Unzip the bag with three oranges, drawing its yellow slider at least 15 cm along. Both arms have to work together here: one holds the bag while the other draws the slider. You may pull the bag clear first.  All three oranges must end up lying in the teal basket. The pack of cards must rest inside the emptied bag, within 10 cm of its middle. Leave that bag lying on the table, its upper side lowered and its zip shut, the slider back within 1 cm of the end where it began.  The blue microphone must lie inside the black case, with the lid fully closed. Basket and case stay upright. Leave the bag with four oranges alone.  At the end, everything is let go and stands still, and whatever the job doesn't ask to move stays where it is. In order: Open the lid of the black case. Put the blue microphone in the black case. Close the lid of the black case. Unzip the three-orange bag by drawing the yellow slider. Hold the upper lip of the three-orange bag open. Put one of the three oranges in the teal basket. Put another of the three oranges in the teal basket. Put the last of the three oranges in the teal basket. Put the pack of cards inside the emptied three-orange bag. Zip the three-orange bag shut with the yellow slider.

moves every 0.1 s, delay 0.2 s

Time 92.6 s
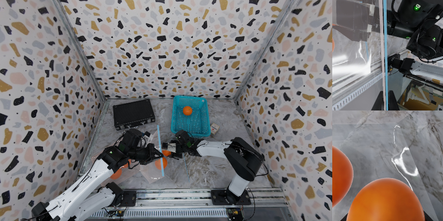C551 R507714339434574516506485599063 L501666312582555512555417506003

R522462495
R519462495
R512469498
R506488497
R506502495
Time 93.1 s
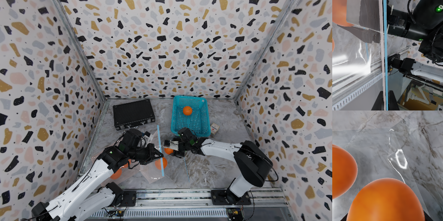C551 R511704339434573518509484598063 L501666312582555512555417506003

R505501496
R504500497
R502499498
R501498498
R500498498
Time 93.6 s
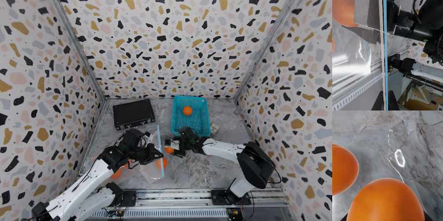C551 R512705339436575516508486599063 L501666312582555512555417506003

R500497499
R500498499
R501498500
hold
hold
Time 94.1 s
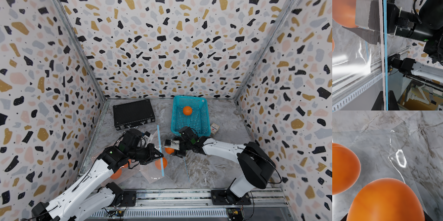C551 R512704338435575516507485599063 L501666312582555512555417506003

hold
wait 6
R517486501500504502500
R534471502499507505500
R541455508497510506500
R537446513496510506500
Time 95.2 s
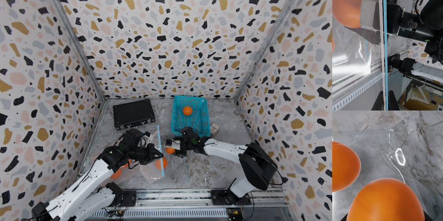C551 R517702339435574518511486598063 L501666312582555512555417506003

R528450519493510504500
R523452526491510503500
R518462531491509502500
R514475532491508501500
R511489531489508500500
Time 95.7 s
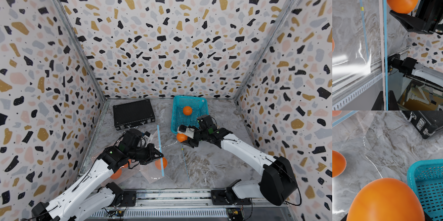C551 R530678350432567530529487595063 L501666312582555512555417506003

R509500533489508499500
R509501538490508499500
R508502542492509499500
R507507543492509499500
R507512541493509499500
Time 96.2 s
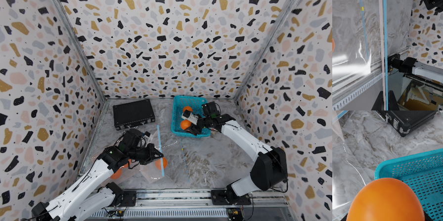C551 R535675366436570531539495592063 L501666312582555512555417506003

R507516542493509499500
R508521542493509498500
R508524543494510497500
R509527542495510497500
R506520529496508497500
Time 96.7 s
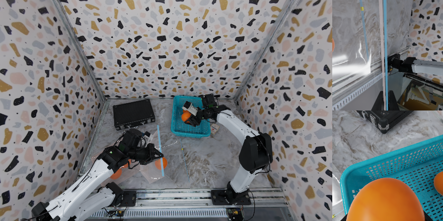C551 R538680382440573532547500588063 L501666312582555512555417506003

R507522529496509497500
R506524532497510496500
R507529537497511496500
R509538536496513494500
R509542534496514494500
